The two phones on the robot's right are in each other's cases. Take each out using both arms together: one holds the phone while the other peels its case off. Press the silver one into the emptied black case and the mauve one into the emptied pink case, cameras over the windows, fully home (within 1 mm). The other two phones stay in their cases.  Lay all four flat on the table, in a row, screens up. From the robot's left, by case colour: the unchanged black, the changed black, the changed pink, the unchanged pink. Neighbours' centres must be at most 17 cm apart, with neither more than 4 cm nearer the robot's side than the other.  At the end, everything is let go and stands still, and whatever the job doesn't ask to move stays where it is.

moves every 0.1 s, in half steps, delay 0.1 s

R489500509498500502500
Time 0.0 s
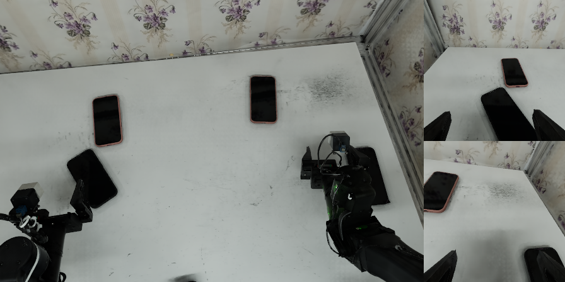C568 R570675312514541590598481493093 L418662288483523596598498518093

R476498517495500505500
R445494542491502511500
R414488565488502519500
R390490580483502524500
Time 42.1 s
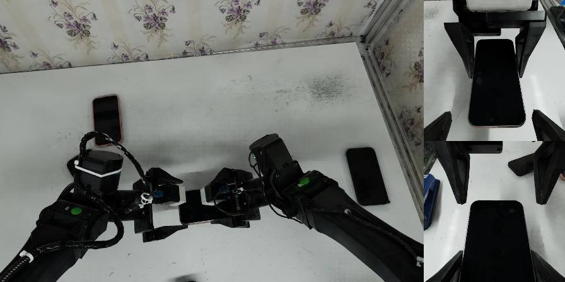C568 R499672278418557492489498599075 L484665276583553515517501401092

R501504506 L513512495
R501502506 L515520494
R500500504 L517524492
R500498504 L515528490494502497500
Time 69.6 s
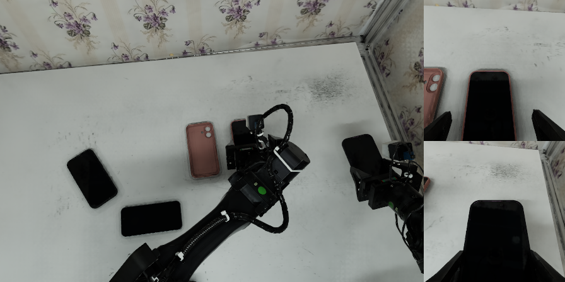C568 R587672300481557580597497525074 L525679322490556582599494516092

R359510451496422500490 L484462486493502507500
R361508450498422502490 L480484482493506509500
R365504452498422502490 L465506468491520511500
R368500456498422502490 L455520456490534513500
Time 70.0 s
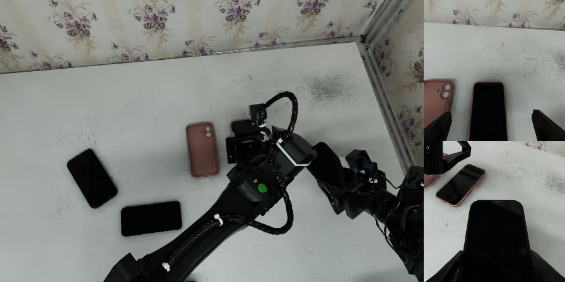C568 R566673295453558567580496559074 L525667321492555583599493514092

R368498458498422502490 L447518450495552509500
R370498455498424504490 L449500456500564502500
R373498451498424504490 L455490454504574496500
R375500449496424504490 L465484456507580495500
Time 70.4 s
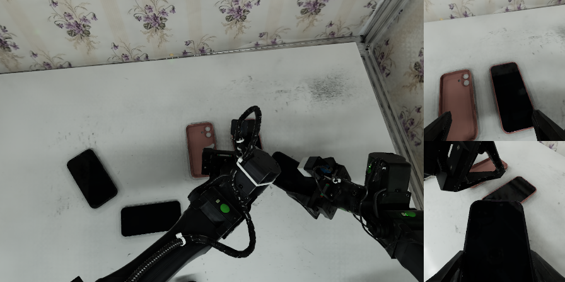C568 R546673292432558545552494585074 L512667310506559581600500492092

R377498447496424504490 L470488448507584495500
R377498445493424505490 L473496440504586498500
R386498444493430505490 L471500434502588500500
R394500443491438505490 L470504428502588500500
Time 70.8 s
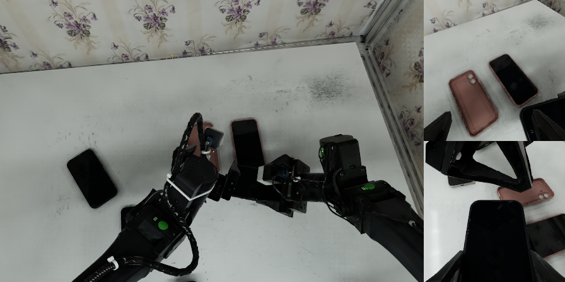C568 R525673289421559517516492598074 L501661303535556576591498459092

R414500446489454505490 L467506420500590500460
R429500450487468505490 L466512413500592502460
R454500458485482504490 L464514407496592504460
R470498466485490504490 L462522397494594503479
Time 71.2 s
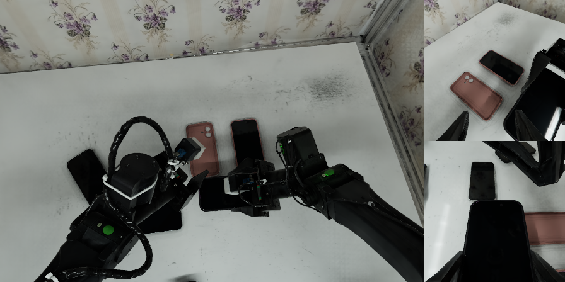C568 R510673285419559499493491599074 L492655295560552561571502429048

R487498476487496505490 L462528391489592505489
R494496483487498505490 L465528389488590503500
R498498484488498503490 L491526404486578500500
R500498482488498503490 L511524419486566496500
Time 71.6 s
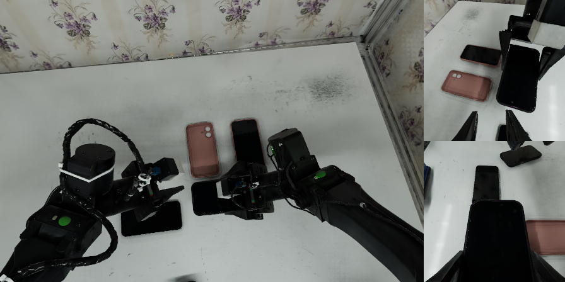C568 R507673284419558498491491599074 L482654285575555537540507409033

R500500482488498503490 L539544438485546494500
R500500482488498503490 L553564456479530493500
R500500484488496503490 L554570468478518495500
R502500484490496501490 L545570479481512494500
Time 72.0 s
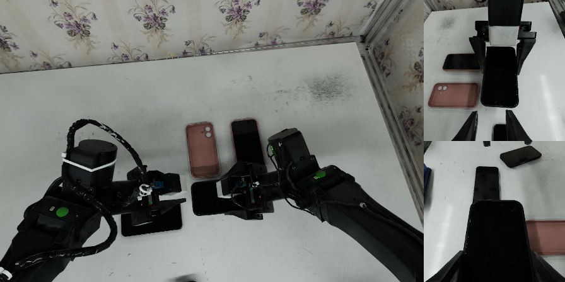C568 R507673283419558497491493599074 L486654280581555522520509402033

R501500488492498501490 L526562485483506494500
R501500494 L514562485480502496500
L506556483478502497500
L504552482478502497500
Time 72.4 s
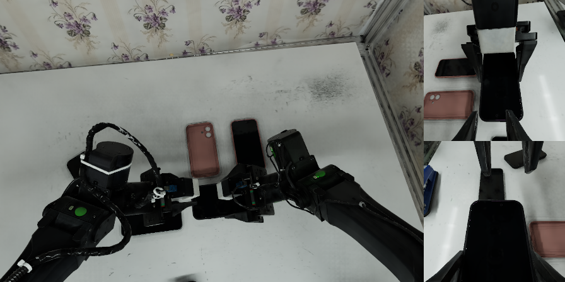C568 R507673281418557493490497599074 L490657279582554520517510402033

L502552482478502497500
L502552480478502497500
L502552480478502497500
L503554478478504499500
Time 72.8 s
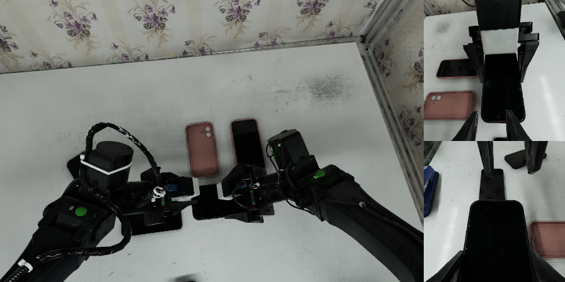C568 R507673281418557493490497599074 L490657280582554520518510402033

L502544480480504498500
L504522486486502496500
L501504490494502497500
L503496494
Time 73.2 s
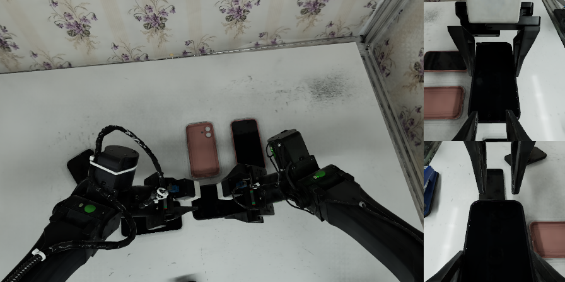C568 R507673281418557493490497599074 L491664277582555515517501401033

hold
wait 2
L500504500
L500508500
L500516498
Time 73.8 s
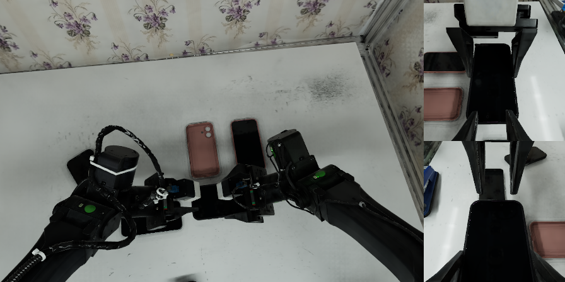C568 R507673281418557493490497599074 L491663277583554514517500401033

L502524500
L504528502502500498500
L505530507
L503534506
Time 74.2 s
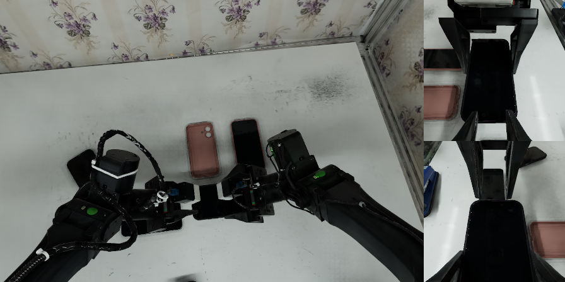C568 R507673281418557493490497599074 L490667276583555514517499401033

L501534506
L497538506
L493544505
R500494500 L494544503
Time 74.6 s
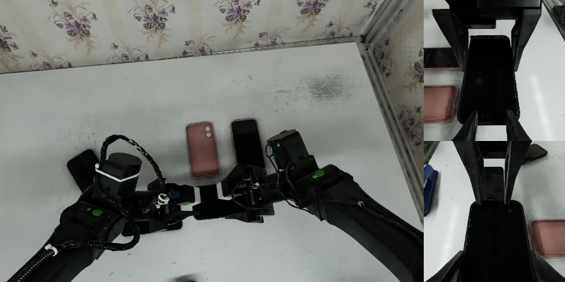C568 R507674281419558493490498600074 L491670276584552514516501401033

R498490500 L490546501
R494488499501498506490 L486548498497498508500
R494486497501496506490 L484552498497498510500
R494486497501496506490 L482558498495496511500
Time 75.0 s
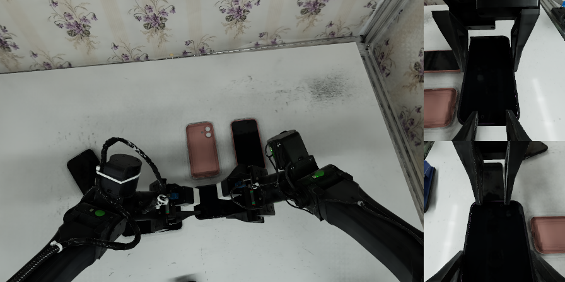C568 R508674281420560494491498600074 L492672277586549514514502401033

R494486497501496506490 L482558498495496511500
R492486497501496508490 L480562498494496513500
R492486497501496508490 L478566497494494515500
R492486497501496508490 L478566497494494517500
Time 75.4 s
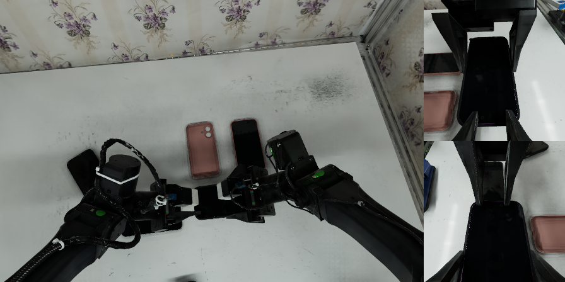C568 R508675281420560494491498600074 L492672277588546512513502401033

R492486497501498508490 L478566495494492519500
R492486497501498506490 L478564497494492519500
R492486497501498506490 L476562497492492521500
R496490500 L478556497492492519500
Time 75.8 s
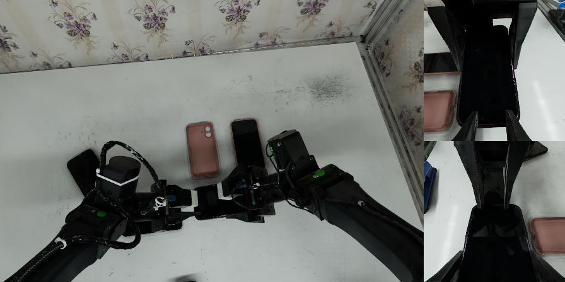C568 R508674281419559494490497600074 L492673276588546513513503401033

R496490500 L478556497492492519500
R496490500 L480554500494492519500
R496492500 L478556497494492519500
R496492500 L478556497492492519500
R496492500 L478556497492492519500
R496492500 L478556497492492519500
R496492498 L480556498492492519500
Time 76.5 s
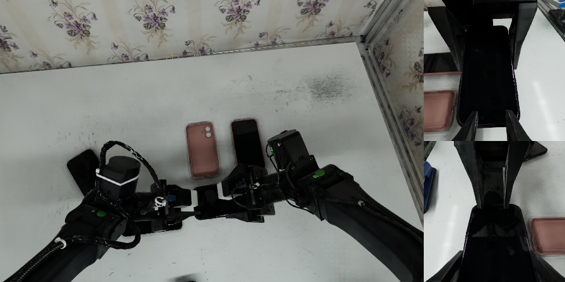C568 R508674282419559494490497599074 L492673277588545513513503401033

R498492498 L480556498492492519500
R498492498 L480556496492494519500
R496494498 L480556498492492519500
R496494500 L480556498492492521500
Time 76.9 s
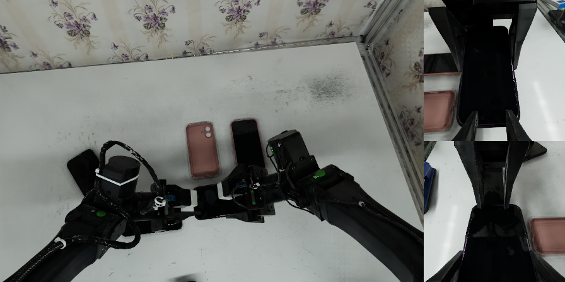C568 R508674282419559494491497600075 L492673277588545513513503401033

R496494500 L480558498492492521500
R496496500 L478558497492492521500
R498496500 L478554499492492521500
R498496500 L480552498492492521500
R496496500 L482542498492492521500
R498496500 L484532498493492521500
R498496500 L486520500493492521500
R498496500 L488510503493492521500
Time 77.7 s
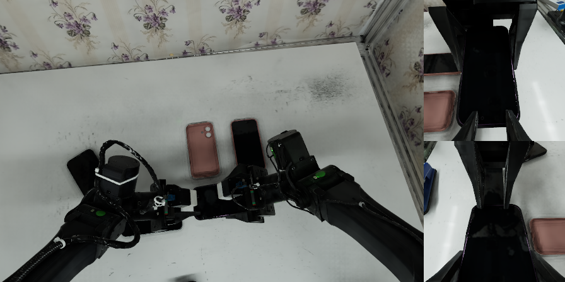C568 R508673281419559494491497600075 L492673276588545512513502401033

L490502503496492520500
R500504500 L492496501496492520500
R502508500 L496490502496492518500
R504510500 L500482504496494516500
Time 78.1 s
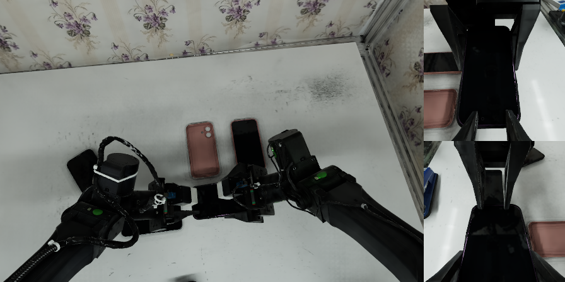C568 R507672281418556494491497600075 L491670276587548513514501401033

R506514503 L502476504498494514500
R507518505501502492490 L500472504499494512500
R509520507501502490490 L498474504499494510500
R511522507501504490490 L498478504499494508500
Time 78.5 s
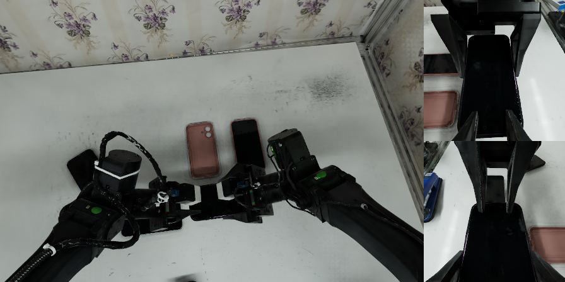C568 R506670281416554492489496599075 L492667276585551512514500401033

R513526506499504488490 L497486506501494508540
R514528504497506488490 L497490506501494508540
R514528504495506487490 L497488510503494506540
R512526501495506489490 L495488511505494507521
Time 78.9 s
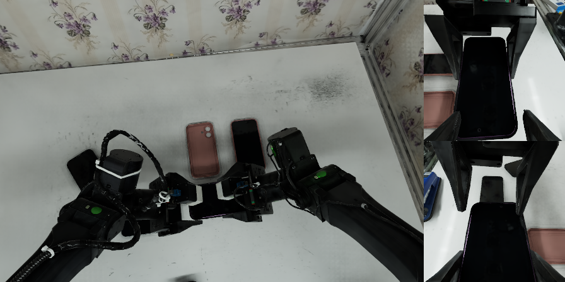C568 R505670281416554493488494599075 L493666275585552511514498401076

R512524499495504491490 L494486513505494507511
R510520497493502493490 L494486515507494505500
R509520495493502493490 L496486516507496505500
R507516495495502495490 L496486514508496503500
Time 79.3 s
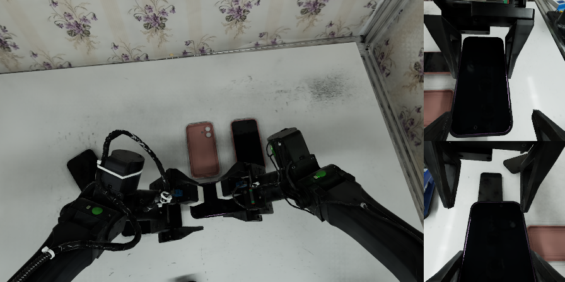C568 R506671282417556494489495599075 L492666275583554512515498401092

R504508498 L499488508
R504506500 L500494502
R502504498
R502504498
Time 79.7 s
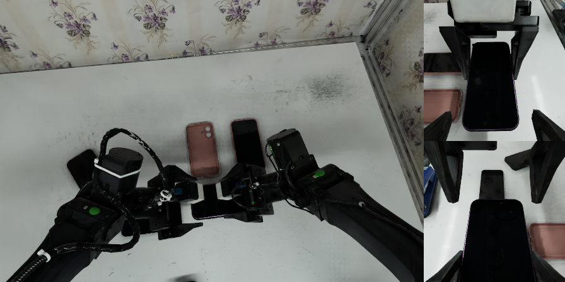C568 R506672281418557493489496599075 L492664277583555515516501401092

R502504498 L504506498
L506510499
L510514499
L512520501
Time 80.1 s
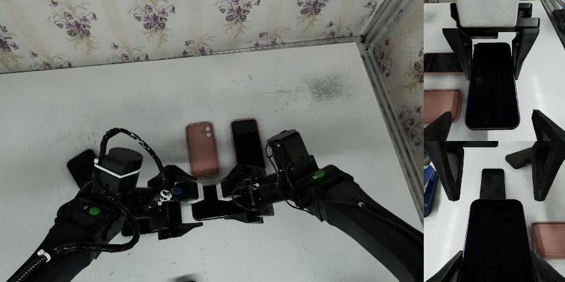C568 R507673281418557493489497599075 L492664277583554515517501401092

L512526501
L512530499
L510536497
L507538495494502501500
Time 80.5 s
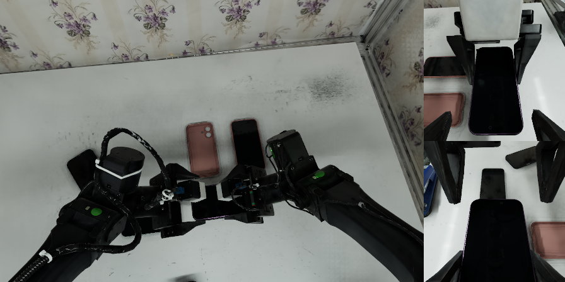C568 R507673281418557493489497599075 L494663278583553516517504402092

L503538494492502501500
L501536492492502501500
L501532492494502501500
L503530492494502501500
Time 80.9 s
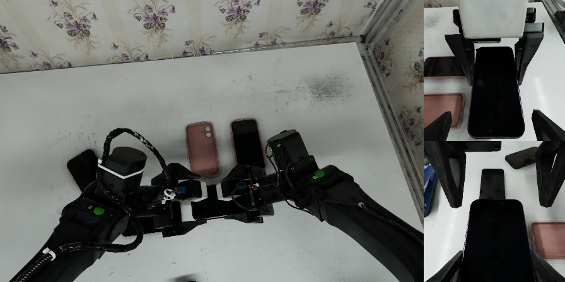C568 R507673281418557493489497599075 L494664278583553516517504401092

L503532492494502501500
L501528492494502501500
L501520492
L503506494
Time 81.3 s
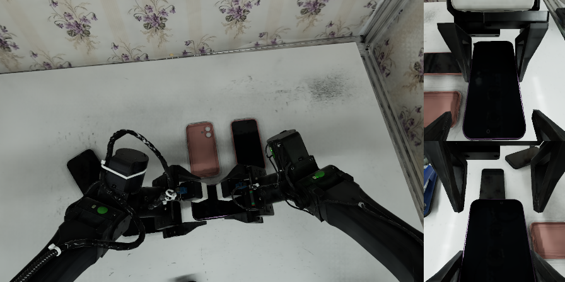C568 R507673281418557493489497599075 L494668278583554515517501401092

L502498496
hold
hold
hold
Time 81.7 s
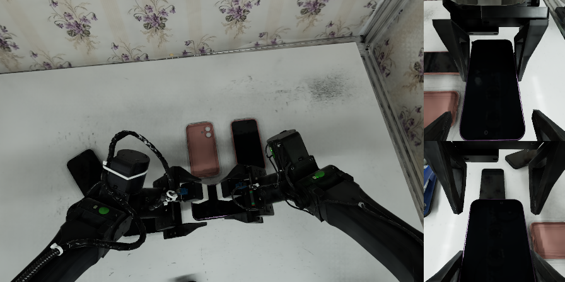C568 R507673281418557493489497599075 L494668277583554514516501401092

L500498498500500500464
L500498498500500500464
L500498500500500500481
L500496500500500500486
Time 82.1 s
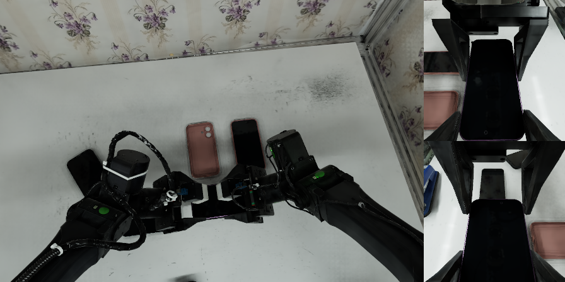C568 R507673281418557493489497599075 L494668277583554514516501401071

L500498500500500500486
L500498500500500500486
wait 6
R500502500500500498490
R500504500
R500512500501500492490
R500520500501502488490
R508528503502502484490
R513534506502502480490
R531538508502502480490 L502496500
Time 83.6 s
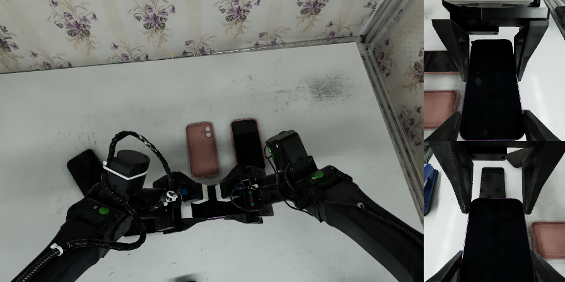C568 R507673281419559493489496599075 L494669277583555514516500401071

R549538510502502482490 L500496502
R571534510500502484490 L490492501
R591530513500504486490 L478488501
R594526521499514490490 L459486493
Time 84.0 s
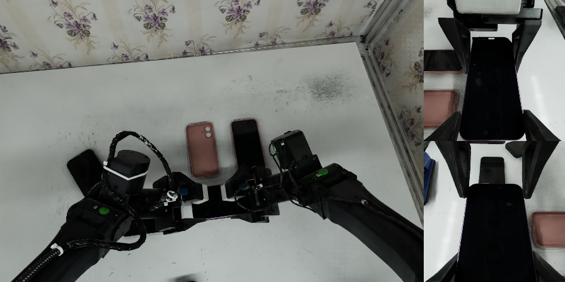C568 R512676282422562495490496599075 L494669277582555514517500401071

R588518524501524492490 L441480487
R565510532503538494490 L450484482
R544498537504550498490 L468490482502506496490
R532492550506562501490 L504508484502508498490
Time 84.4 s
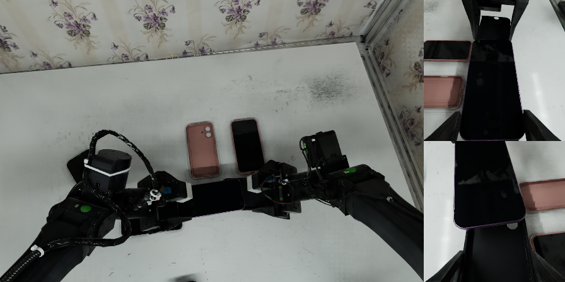C568 R525679286423563505505497600075 L486668277581557516519500402071

R531490562506572503490 L527520489500506498490
R532490572505578505490 L541530497502504500490
R535488581505582505490 L548542502
R537484583505582505490 L537554510
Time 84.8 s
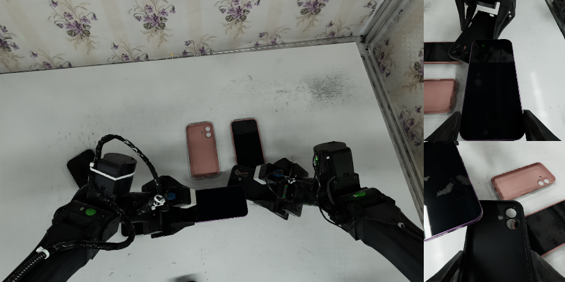C568 R529679291427562529535496594075 L489671275582557513515500401071

R539480583507584507490 L524556515502496502490
R537478581507584507490 L512542519504494502490
R535480577509584507490 L504532519506494501490
R537478577509586507490 L500518516506496501490
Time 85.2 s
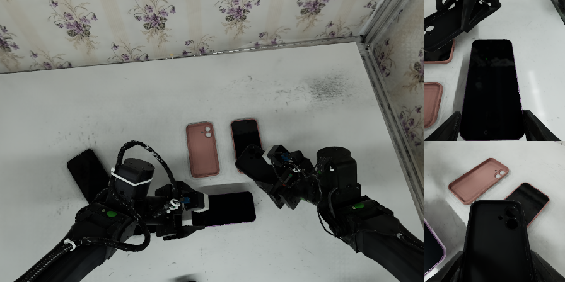C568 R533678300442561554567498574075 L493678274581558511514499401071

R544478576509588507490 L500512514
R548482576509588507490 L501510512
R550486574507588505490 L501510512
R551484580509578505490 L499508512
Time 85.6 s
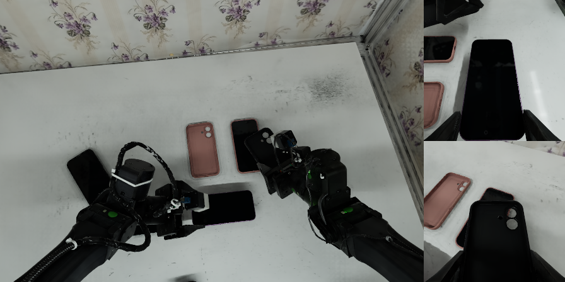C568 R536677308464559572589499545075 L493679275581558512515499401071

R551472584512570503490 L499508512
R549470580512552503490 L499506510
R546474572510538501490 L501504506
R538484551508524499490 L502502504
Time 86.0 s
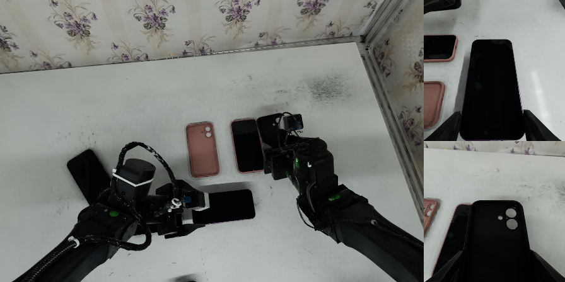C568 R540676318483557580598501520075 L493680275580558513515500401071

R534492536504518496490
R524494523505514495490
R516490520505512495490
R516490518504510496490
